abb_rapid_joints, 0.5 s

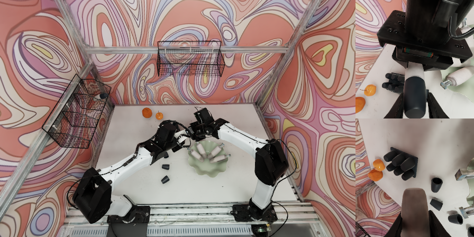R joints 35 106 84 -31 -9 101, 383 -5 149, 39 47 -79, -77 -31 -56, 32. L joints -38 80 54 -9 0 31, 329 42 193, 63 -51 -58, -77 -48 -42, 32. Camera -119 65 896, 63 0 -78, -1 -100 -1
T_ROB_R: MoveAbsJ [35.2,106.0,83.7,-31.1,-9.0,100.5], vmax, fine, tool0;
T_ROB_R: g_MoveTo 31.8;
T_ROB_L: MoveAbsJ [-38.5,79.9,54.4,-9.3,0.2,31.5], vmax, fine, tool0;
T_ROB_L: g_MoveTo 31.8;

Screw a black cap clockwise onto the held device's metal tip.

T_ROB_R: MoveAbsJ [35.3,110.7,90.7,-39.4,-11.9,96.2], vmax, fine, tool0;
T_ROB_R: g_MoveTo 0.0;
T_ROB_L: MoveAbsJ [-37.7,80.6,54.3,-11.2,-1.2,97.6], vmax, fine, tool0;
T_ROB_L: g_MoveTo 24.4;
